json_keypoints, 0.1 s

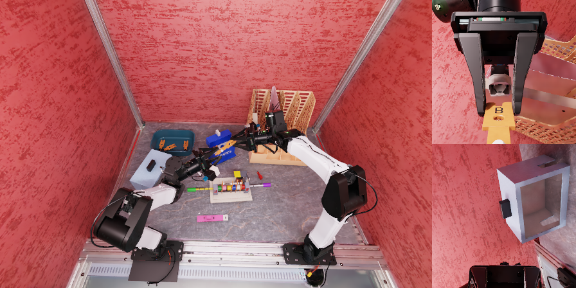R 373 5 271, 9 93 -36, -27 -33 -91, 26. L 313 77 262, 50 -86 14, -28 -31 -91, 40. Camera -135 86 872, 63 0 -77, 2 -100 2
{"right": {"points": [362.5, -106.2, 314.3, 379.5, 12.6, 291.4, 367.3, -2.4, 250.1]}, "left": {"points": [252.8, 179.8, 245.6, 304.2, 67.8, 234.8, 321.1, 86.3, 289.0]}}

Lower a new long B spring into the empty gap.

{"right": {"points": [362.5, -106.1, 314.5, 378.6, 11.5, 288.4, 368.2, -1.3, 253.1]}, "left": {"points": [252.0, 180.6, 246.0, 303.5, 68.5, 236.2, 319.8, 87.4, 291.0]}}
